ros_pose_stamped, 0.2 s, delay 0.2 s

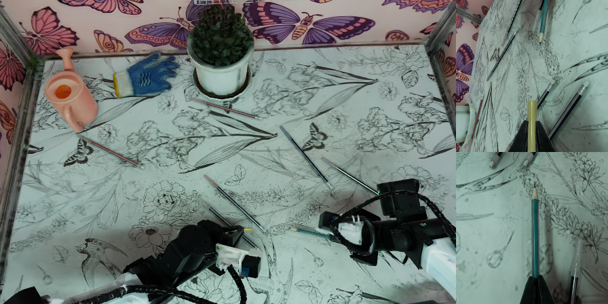R 193 -196 48, 18 52 -83, 96 -28 2, 6. L 212 17 70, 49 -70 -53, -71 3 -70, 8. Camera 21 38 893, 42 -1 -91, -5 -100 -1
right_pose: {position: {x: 0.1933, y: -0.1955, z: 0.0482}, orientation: {x: -0.765, y: -0.575, z: -0.238, w: 0.164}}
right_gripper: {position: 0.0062}
left_pose: {position: {x: 0.2119, y: 0.0170, z: 0.0696}, orientation: {x: -0.496, y: 0.719, z: -0.487, w: 0.003}}
left_gripper: {position: 0.0082}

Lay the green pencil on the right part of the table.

right_pose: {position: {x: 0.2136, y: -0.1545, z: 0.0694}, orientation: {x: -0.693, y: -0.656, z: -0.220, w: 0.203}}
right_gripper: {position: 0.0000}
left_pose: {position: {x: 0.2119, y: 0.0170, z: 0.0698}, orientation: {x: -0.496, y: 0.718, z: -0.488, w: 0.003}}
left_gripper: {position: 0.0000}
